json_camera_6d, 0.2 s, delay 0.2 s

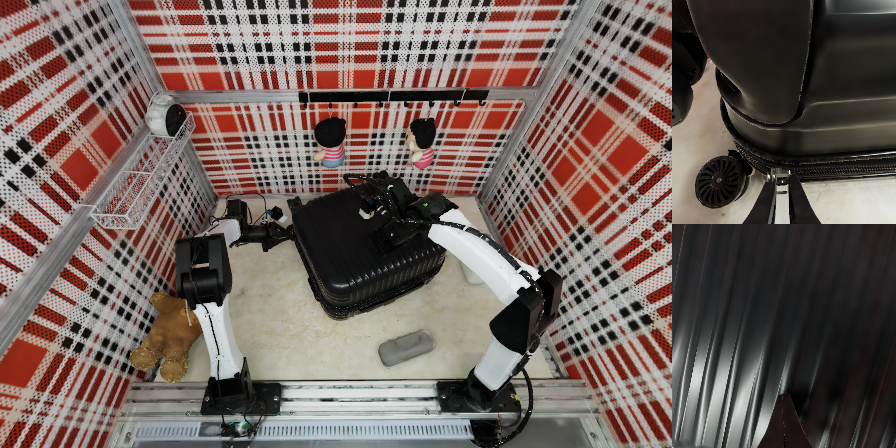R 113 60 786, -31 38 87, 78 -42 46, 0. L -161 39 969, 84 6 54, 33 73 -60, 8. Camera 878, -1 -64 -77
{"right": {"position": [0.113, 0.060, 0.786], "rotation": [-0.541, -0.826, 0.160, 0.780, -0.421, 0.463], "gripper": 0.000}, "left": {"position": [-0.161, 0.039, 0.969], "rotation": [0.427, -0.685, -0.590, 0.335, 0.726, -0.601], "gripper": 0.008}}

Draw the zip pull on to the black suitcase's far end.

{"right": {"position": [0.119, 0.053, 0.774], "rotation": [-0.617, -0.786, -0.022, 0.693, -0.557, 0.458], "gripper": 0.000}, "left": {"position": [-0.157, 0.048, 0.962], "rotation": [0.416, -0.679, -0.605, 0.282, 0.729, -0.623], "gripper": 0.000}}
